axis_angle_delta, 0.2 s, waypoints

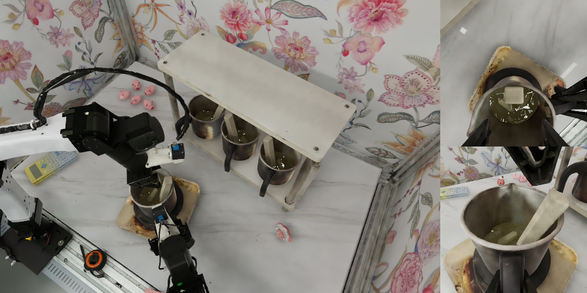R 201 -30 130, 53 80 -30, 83 -55 0, 18. L 262 18 210, 21 -24 -95, -75 -66 0, 52. Camera 51 -301 880, 47 28 -84, 51 -86 0

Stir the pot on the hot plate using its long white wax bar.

right position: 0.0 0.0 0.0; rotation: 0.37 -0.92 -0.10 0.2; gripper: 0.0
left position: 0.6 -0.8 -2.1; rotation: 0.70 0.25 0.67 4.5; gripper: 4.3
